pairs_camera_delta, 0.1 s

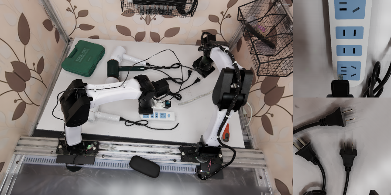R 305 -140 915, 5 30 95, 61 74 -27, 54. L -3 61 811, 1 40 91, -2 91 -40, 14. Camera 833, 1 -47 -88

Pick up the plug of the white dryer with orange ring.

R: position x=+4 y=+5 z=+4 rotation rx=-2.0 ry=+0.9 rz=-0.3 grip=+1 | L: position x=-1 y=+5 z=-1 rotation rx=-2.9 ry=+0.3 rz=-0.1 grip=-14
